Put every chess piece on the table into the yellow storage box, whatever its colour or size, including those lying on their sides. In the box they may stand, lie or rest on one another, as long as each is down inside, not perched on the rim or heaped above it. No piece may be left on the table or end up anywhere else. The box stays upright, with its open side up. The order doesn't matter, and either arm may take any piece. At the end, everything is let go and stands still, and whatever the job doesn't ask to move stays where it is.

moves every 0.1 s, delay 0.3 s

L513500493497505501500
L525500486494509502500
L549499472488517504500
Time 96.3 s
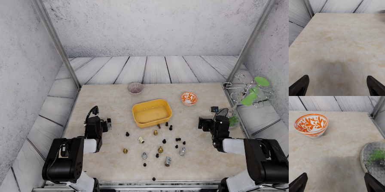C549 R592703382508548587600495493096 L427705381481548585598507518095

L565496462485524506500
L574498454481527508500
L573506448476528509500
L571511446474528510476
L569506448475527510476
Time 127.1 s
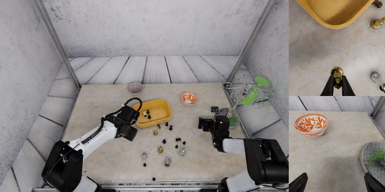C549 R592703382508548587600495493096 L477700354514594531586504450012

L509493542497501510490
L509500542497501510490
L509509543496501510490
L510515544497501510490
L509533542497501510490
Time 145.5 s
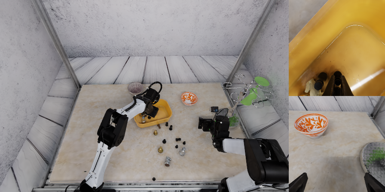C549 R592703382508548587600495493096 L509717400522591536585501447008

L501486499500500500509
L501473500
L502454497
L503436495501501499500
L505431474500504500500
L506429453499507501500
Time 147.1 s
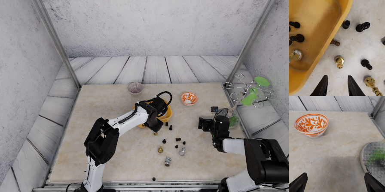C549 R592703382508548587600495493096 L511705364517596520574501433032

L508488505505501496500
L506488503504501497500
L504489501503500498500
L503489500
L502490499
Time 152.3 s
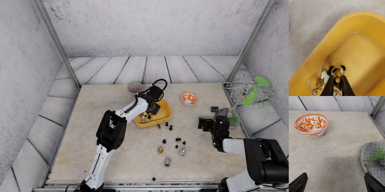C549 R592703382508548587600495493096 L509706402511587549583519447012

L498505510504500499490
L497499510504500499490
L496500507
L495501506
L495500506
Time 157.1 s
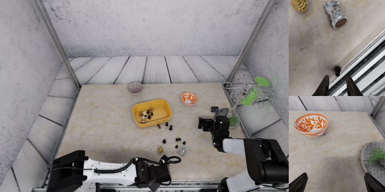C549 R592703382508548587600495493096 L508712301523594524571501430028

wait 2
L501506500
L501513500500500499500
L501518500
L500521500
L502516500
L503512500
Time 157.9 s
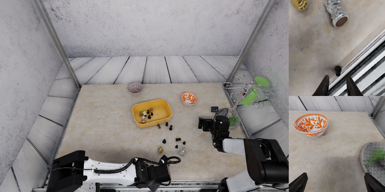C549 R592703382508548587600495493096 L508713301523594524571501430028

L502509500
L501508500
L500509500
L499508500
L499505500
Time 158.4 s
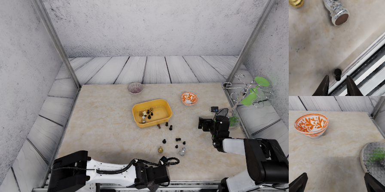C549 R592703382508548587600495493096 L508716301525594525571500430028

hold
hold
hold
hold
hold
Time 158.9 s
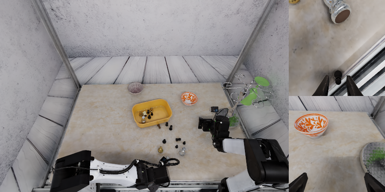C549 R592703382508548587600495493096 L508718301524594524571500430028

L499500500499500500472
L499501500499500500472
L499501499499500500490
L500500498499500500493
L499500498499500501493
L499500499499500501493
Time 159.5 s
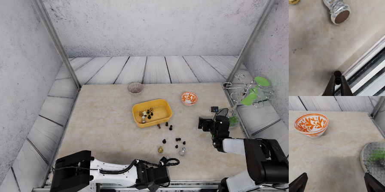C549 R592703382508548587600495493096 L508718301524594524571500430008

L499487499
L499474499
L501462508499497500493
L503453518499494498493
L501458543497486497493
L496467562496481499493
L493476575494477500493
L494481576493478502493
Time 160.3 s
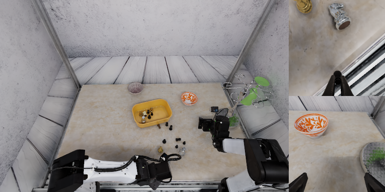C549 R592703382508548587600495493096 L509709304522595524575500433008

L496483576492478501493
L497482575492478500493
L496482571492479500493
L496483567492479500493
L495485558492480500493
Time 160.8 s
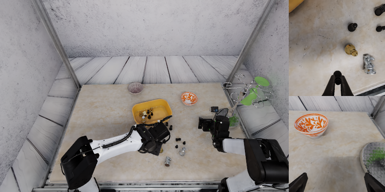C549 R592703382508548587600495493096 L507702333514596525592497461008

L494487552492481500493
L493490545492482501493
L492492541492483501493
L492498537492484501493
L491502536492484501493
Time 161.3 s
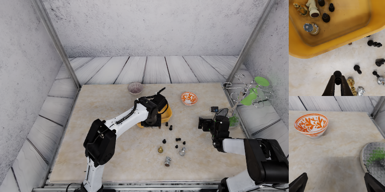C549 R592703382508548587600495493096 L508695366509597522599493492008

L491521534492484501493
L490537533492484501493
L491546519493489502493
L494547509495493501493
L498534502498496500493
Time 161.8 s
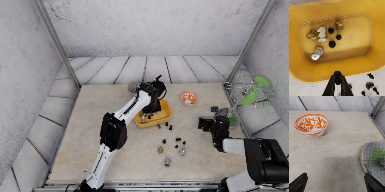C549 R592703382508548587600495493096 L507697386505598518599492513008

L502525504
L504510507503499497493
L504503507503499497493
L503498505502499498493
L502496504
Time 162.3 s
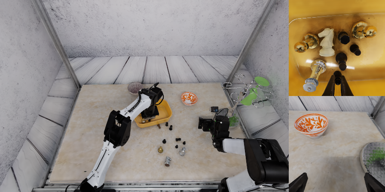C549 R592703382508548587600495493096 L504714387500599511598498521008

L501496503
L501496503
L501496503
L501496502
L501497502
L500498501
L500498501
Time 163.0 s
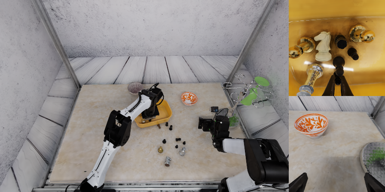C549 R592703382508548587600495493096 L505715388501599513598496522008

hold
hold
hold
hold
L499499500500500500514
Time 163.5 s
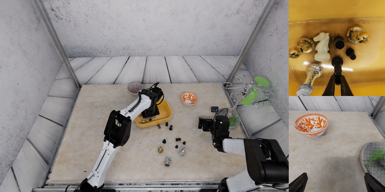C549 R592703382508548587600495493096 L506715389502599513597495522008

L499499500500500500512
L499486500500500500509
L499474500
L497457499
L494451496
R491499491496501501500 L480464489498502503500
R481498482493502502500 L468483483497504506500
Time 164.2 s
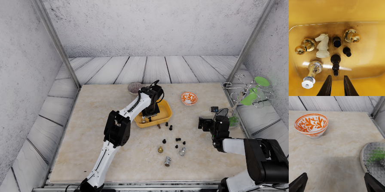C549 R592703382508548587600495493096 L506708390504599516597493522019

R465495465486505503500 L456498477496505508500
R453496451480508504500 L458488486503507505500
R450501440473511505500 L458477494511509502500
R455505435469515504500 L457473498515510501500
R462510430466518502482 L451477498516511501505
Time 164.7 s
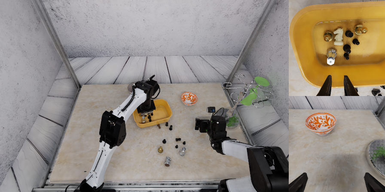C549 R583700377505552585600498496096 L497699385500599510598498522019

R465511426465519500482 L445482498516512502505
R468510424466519499476 L436485496517513503500
R469508425467519498485 L431485495518514504500
R470511426468519497477 L428483494519516505500
R469513428469518497484 L429482494520517505500
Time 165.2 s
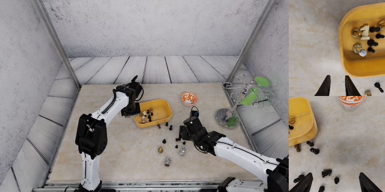C549 R554696356500577564599507492075 L476694379501598519599497514023

R470526432471517498492 L446485497517517504500
R471536436473516499500 L462488500514516504500
R480535449478513498500 L486491505510514502500
R485527461483511499500 L499496505507511501500
R493512478490508499500 L505496504505508500500
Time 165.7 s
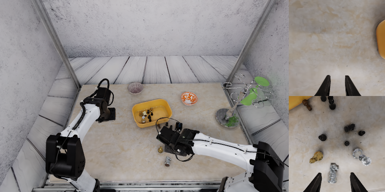C549 R532701331503594533597505477049 L445690373499594534600499504023

R498503488495505499500 L504497502505505500500
R501499494497503498500 L503497501504504500500
R503499495498502497500 L502497501504503500500
R504499496499501497500 L502496502503502500500
R506500495499500496500 L502496502503502500500
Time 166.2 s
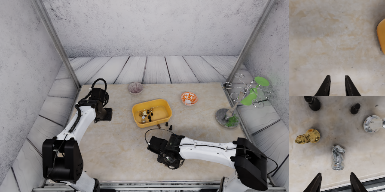C549 R526710320504598517594501467049 L443689374501592538600500495023

R506501496499500496500 L501499501
R506501497499500496500
R505500499
R503500500
hold
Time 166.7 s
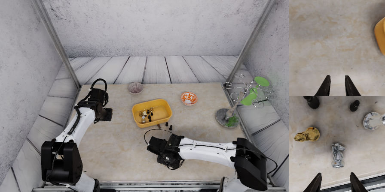C549 R526709320505599516594501466049 L443688374502591541600501493023

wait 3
R499508502
R499516504502500500500
R499520504
R501522503
R501521502
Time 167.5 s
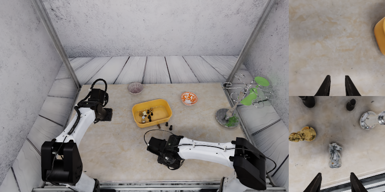C549 R527710319507599515594498466049 L443688374503591542600501492023

R500520502
R501519501
R501519501
R501514501
R501509501
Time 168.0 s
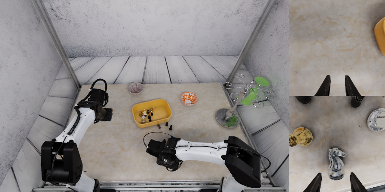C549 R527717320508599515594498466049 L443688374503591542600501492023

R502506501
R503505501
R504505500
R504505500
R503504500
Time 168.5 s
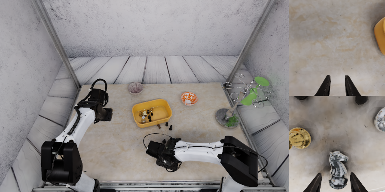C549 R526719320507599516594499466049 L443688374503591542600501492023

R501502501
hold
hold
hold
hold
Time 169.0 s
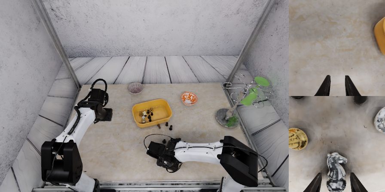C549 R527720320507598516594499466049 L443688374503591542600501492023

R501501500500500500460
R501501500500500500460
R501501500500500500470
R501501500500500500472
R501501499500500500472
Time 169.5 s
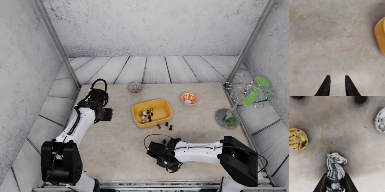C549 R527721320507598517594499466029 L443688374503591542600501492023

R501501499499500500472
hold
hold
R500501498
R500501498
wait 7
R500486502
R500472505
R498451523501500501490
R493431543504500503490
R491434566507499505490
R494447576507498504490
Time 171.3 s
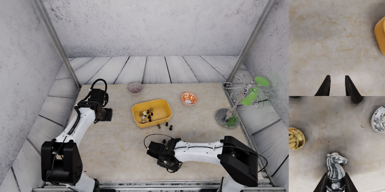C549 R528719320509599515594497466029 L443688374503591542600501492023

R499469582507497501490
R498484585506496498490
R495488588507495499490
R491484591508494501490
R491482588509495503490
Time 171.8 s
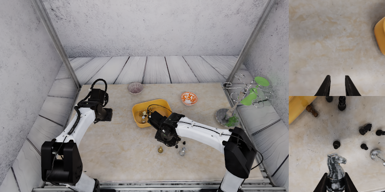C549 R524701347502598520592506461029 L443688374503591542600501492023

R492483583509495503490
R493494575507496502490
R493503571506496502490
R494515562505496501490
R496522553505497501490
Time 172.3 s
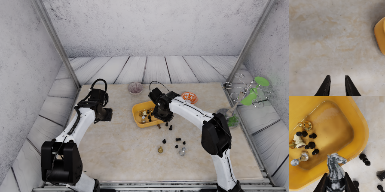C549 R522700379500596527592510463029 L443688374503591542600501492023

R498528534504497501490
R498531520504498501490
R497525513505498502490
R495520514506499503490
R493505517507499503490
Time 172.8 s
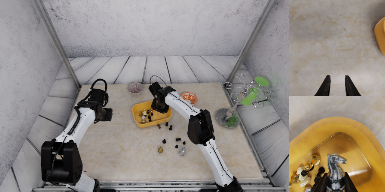C549 R521713401500596528593511465029 L443688374503591542600501492023

R500500500500500500490
R500500500
R501500498
hold
R500499500500500500514
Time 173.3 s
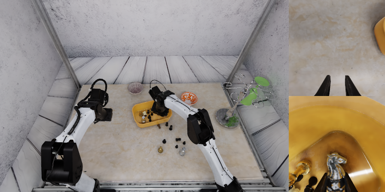C549 R521720401500596527593510466029 L443688374503591542600501492023

R501498500500500500511
R501486500500500500510
R500474502
R499453504502498501500
R498438504503497501500
R504444494502487499500
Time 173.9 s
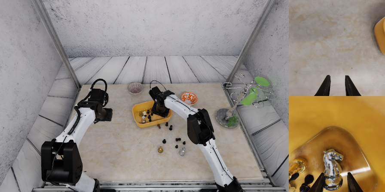C549 R522720399501597524594508465040 L443688374503591542600501492023

R510460482500478497500
R517472469499466494500
R517462470502457497500
R515455476507450501500
R511455482510446504500
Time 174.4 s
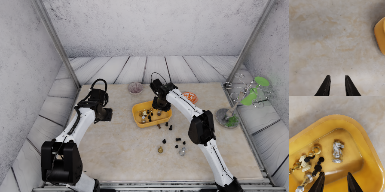C549 R521705399498597525596509474040 L443688374503591542600501492023

R511467480510444503500
R509478478509442502500
R509487476508441502500
R509490476508441502500
R510494475508441503500
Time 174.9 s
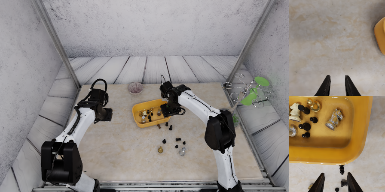C549 R531699381492599514594503535040 L443688374503591542600501492023

R511497475508441503500
R511502474508441503500
R511506474508441504500
R510516474507442504500
R510524475507443504500
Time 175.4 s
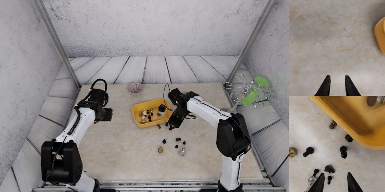C549 R538703366486599503550505587040 L443688374503591542600501492023

R507521483507453504500
R503515490508463505500
R498501502509476506500
R496493507508486506500
R495488510508493506500
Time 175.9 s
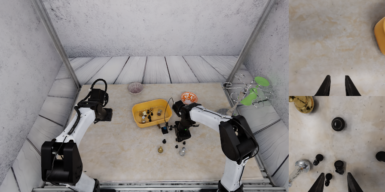C549 R545715352488599490488508599040 L443688374503591542600501492023

R495488508506496505500
R496487507506498505500
R496488506505499504500
R497490505504500504500
R498495502502500503500
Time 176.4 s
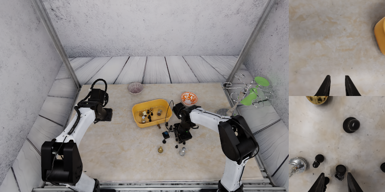C549 R545718352487599492473505596040 L443688374503591542600501492023

hold
hold
hold
hold
hold
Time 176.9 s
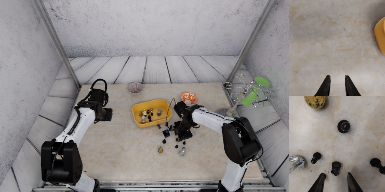C549 R544715354484599496472499596040 L443688374503591542600501492023

R499504500
R497508500500501499500
R497512500
R497516500
R499518500
R499520500
R499517500
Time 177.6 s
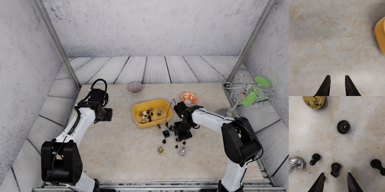C549 R544716354483598497472498596040 L443688374503591542600501492023

R499514499
R499510499
R500509499
R500509498498501498500
R500509498498501498500
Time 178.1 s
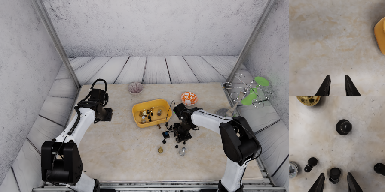C549 R544719354483598497472498596040 L443688374503591542600501492023

R500507498
R500505498
R500502499
hold
hold
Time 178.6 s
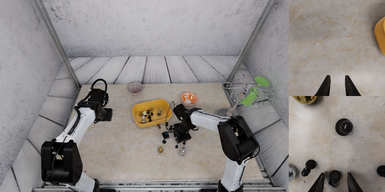C549 R544721354483598496474499596040 L443688374503591542600501492023

hold
hold
R501501500500499499460
R501501500500499499460
R500501500500499500484
R500501500500500500484
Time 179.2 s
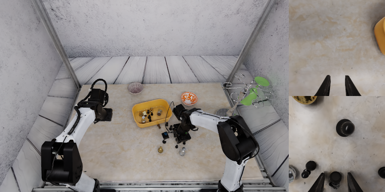C549 R544721354484599496473499596028 L443688374503591542600501492023

R500501500500500500483
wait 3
R499488501
R498475503
R489457519502503504490
R479442536505506509490
R469439551507509514490
R464447555505511517490
R461465557503513519490
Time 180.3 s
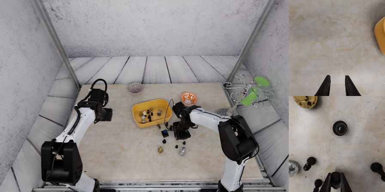C549 R542715357483599498474497596017 L443688374503591542600501492023

R459476561503514521490
R458489566505515522490
R457497572507515524490
R458503570509514523490
R461505568510513523490
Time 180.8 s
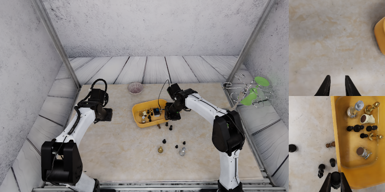C549 R528701379468594511485484598017 L443688374503591542600501492023

R472508551509510518490
R481510537508507515490
R489507524506504511490
R494509516505502509490
R497504512504501507490
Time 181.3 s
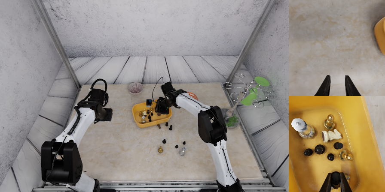C549 R514712402453585523505477597017 L443688374503591542600501492023

R498499510503501506490
R498492511503501506490
R499490511503501505490
R499490509502501505490
R500491508502501505490
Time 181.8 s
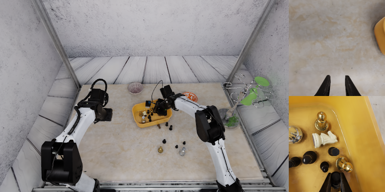C549 R512717404450583526508474596017 L443688374503591542600501492023

R500492508502501504490
R500493506501500503490
R499495503
R498496501
R498497501
